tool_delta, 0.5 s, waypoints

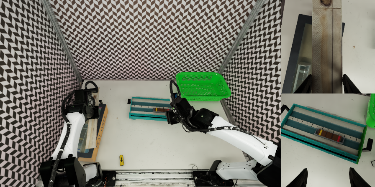R 177 666 408, -17 75 64, 96 0 27, 62. L -268 703 428, -5 88 48, 99 -1 13, 46. Camera 883, 0 77 63, 100 -1 0

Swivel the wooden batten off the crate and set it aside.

R500500500500500500499 L478561522493498515488
